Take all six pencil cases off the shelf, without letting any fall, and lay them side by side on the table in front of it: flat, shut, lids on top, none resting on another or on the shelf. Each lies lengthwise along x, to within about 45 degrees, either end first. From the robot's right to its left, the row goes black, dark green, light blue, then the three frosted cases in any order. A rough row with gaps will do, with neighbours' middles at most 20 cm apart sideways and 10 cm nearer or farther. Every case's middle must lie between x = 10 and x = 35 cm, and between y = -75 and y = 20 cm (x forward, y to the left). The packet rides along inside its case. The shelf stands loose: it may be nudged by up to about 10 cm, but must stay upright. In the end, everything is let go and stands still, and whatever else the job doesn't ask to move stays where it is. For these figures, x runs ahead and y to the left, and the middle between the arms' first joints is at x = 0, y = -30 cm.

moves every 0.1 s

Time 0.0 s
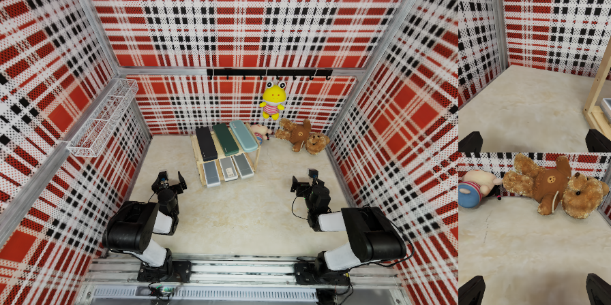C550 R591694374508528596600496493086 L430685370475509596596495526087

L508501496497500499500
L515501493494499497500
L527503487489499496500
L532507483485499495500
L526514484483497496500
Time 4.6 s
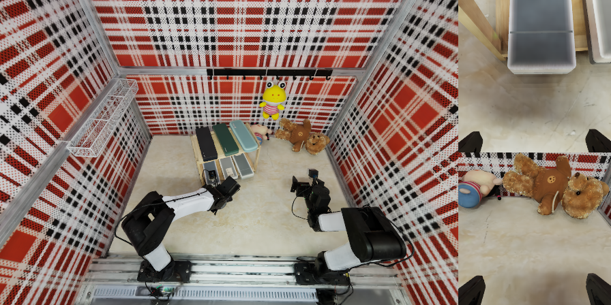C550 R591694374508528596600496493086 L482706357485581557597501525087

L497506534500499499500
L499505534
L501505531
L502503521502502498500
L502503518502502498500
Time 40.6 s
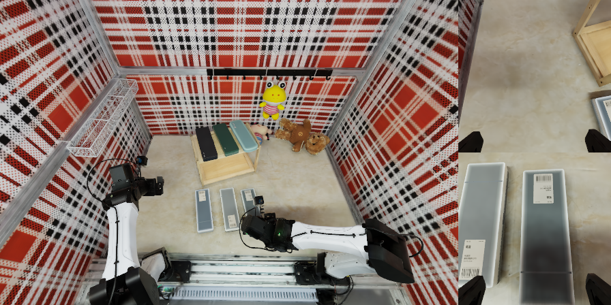C550 R527698327486576564599505516085 L420670352502572569600498500086

R491460536500495493500
R487465540501493493500
R481465543501491494500
R478465544501490495500
R476462545501489496500
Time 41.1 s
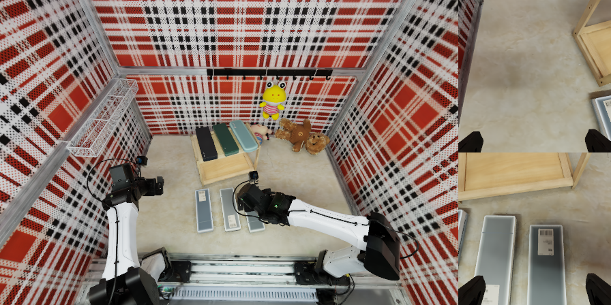C550 R522681345486574566598502519085 L420670352502572569600498500086

R475460545502489497500
R475461546502489497500
R475463545501489497500
R475466547501489497500
R475469547501490497500
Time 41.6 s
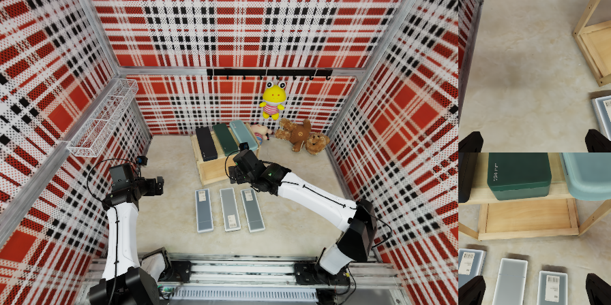C550 R513662366480570568596502526085 L420670352502572569600498500086

R478478541500491497500
R481487533499492497500
R486494524498493497500
R489499516498494497500
R490500514498495498500
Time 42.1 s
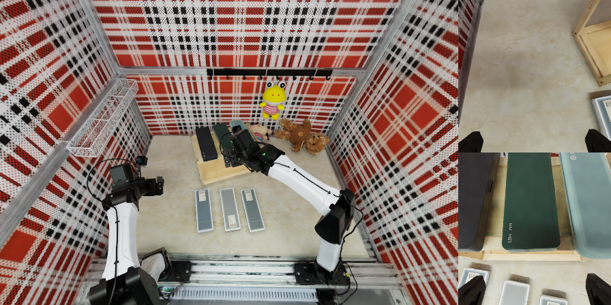C550 R508655378477570568595500532085 L420670352502572569600498500086

R491501514498496498500
R491501515499497499500
R492503514
R493504512
R493503510
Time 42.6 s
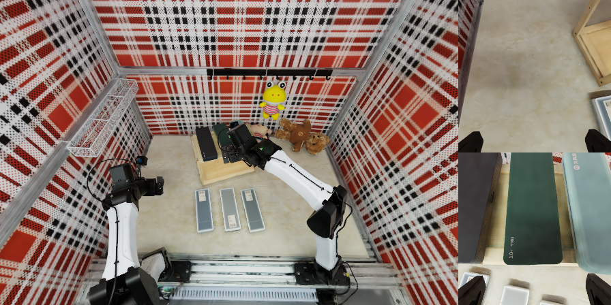C550 R506654382477570567595500533085 L420670352502572569600498500086

R493502510
R493502511
R493502513
R494505510
R496506507
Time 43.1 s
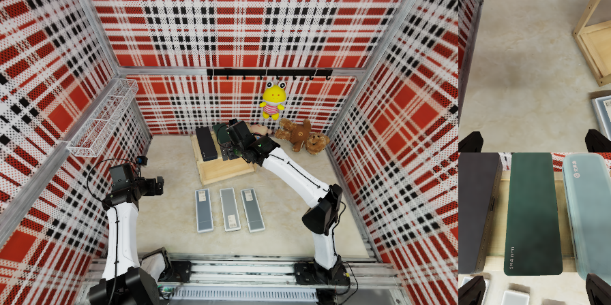C550 R505653384477570567595500533085 L420670352502572569600498500086

R496506505
R495505505
R495504505
R495504506
R496504505
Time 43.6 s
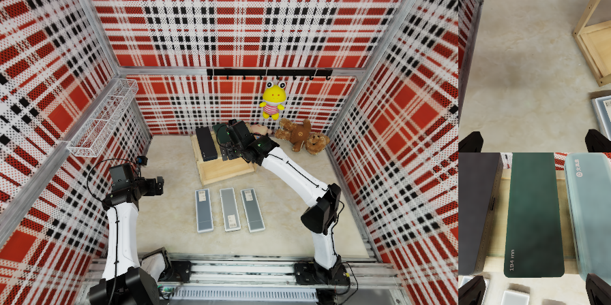C550 R504654385477571566594499534085 L420670352502572569600498500086

R497503503
R498500501
R498498501
R499498501
R499498501
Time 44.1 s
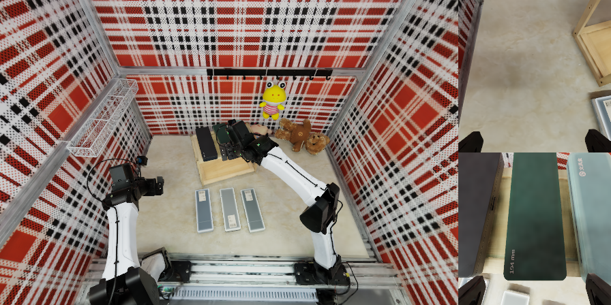C550 R504654385476571566594499535085 L420670352502572569600498500086

hold
hold
R496503509
R493507516
R491511521501501501500
R492514520
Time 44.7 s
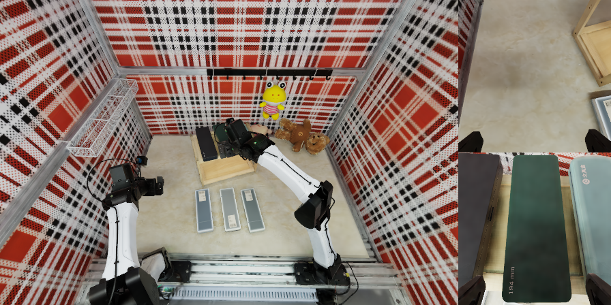C550 R502657390476571567594500534085 L420670352502572569600498500086

R494509514501500501500
R495506508
R497505504
R499508503500500500500
R500510501
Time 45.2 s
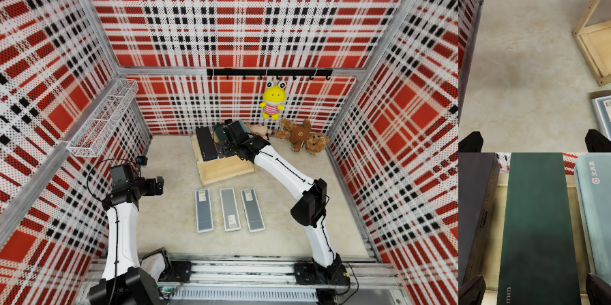C550 R500661393476570567594500534085 L420670352502572569600498500086

R501509502
R501512502
R501512501
R501509502
R501505502
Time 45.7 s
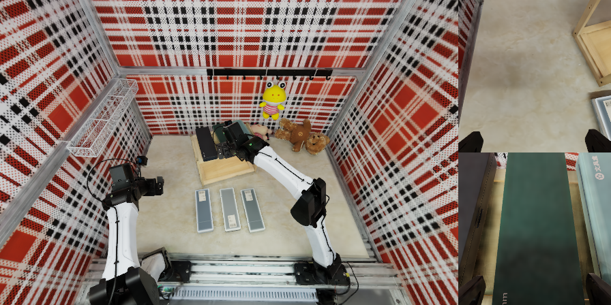C550 R500663394476570567594500534085 L420670352502572569600498500086

R501505502
R501506501
R501506500
R501507499
R501507499
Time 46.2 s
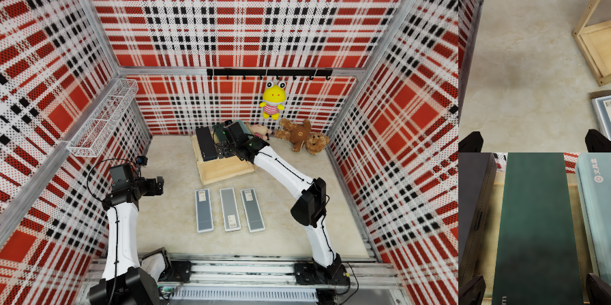C550 R500663395476570567594500534085 L420670352502572569600498500086

R501506499
R501502500
hold
hold
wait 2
R500499499499500500460
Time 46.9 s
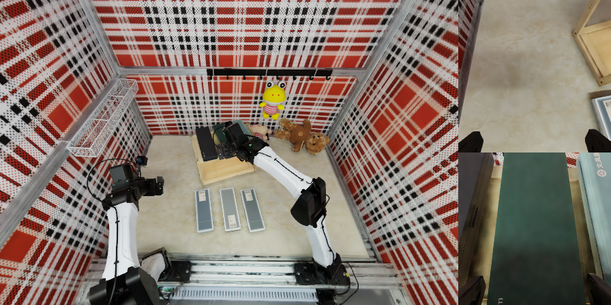C550 R500664395476571566594500534077 L420670352502572569600498500086

R500499499499500500460
R500499499499500500460
R501499500500500499460
R501499499500500499460
R500499500
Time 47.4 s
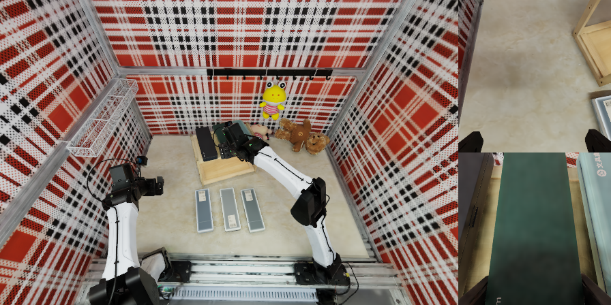C550 R500664394476571566594500534068 L420670352502572569600498500086

hold
R503481493501502501490
R506464486503503502490
R514462475503503501490
R522464467502504501490
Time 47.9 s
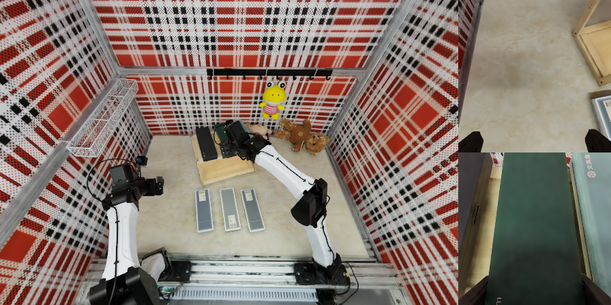C550 R503661392478573565594498533068 L420670352502572569600498500086

R523467462502504501490
R525468460504504503490
R527473461505504504490
R528478462506504505490
R526477465507505506490
